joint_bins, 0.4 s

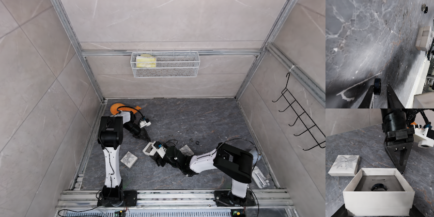R joints 64 108 42 40 8 4, 230 115 83, 51 74 -43, 82 -57 1, 68. L joints -3 130 85 -64 45 36, 346 172 25, -25 -70 -67, -38 -56 73, 20. Camera -122 67 901, 64 0 -76, 0 -100 0

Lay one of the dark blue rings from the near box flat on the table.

128 127 128 128 128 128 177 129 128 129 127 128 129 52
